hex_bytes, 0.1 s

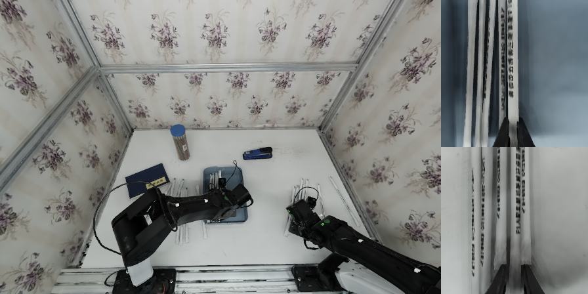R 317 774 240, 17 91 39, 92 0 -39, 16. L 3 763 312, -3 91 41, 100 2 4, 7. Camera 789, 0 76 65, 100 0 0

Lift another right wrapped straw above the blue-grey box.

800800800800800800D118018037FB800800800F1E
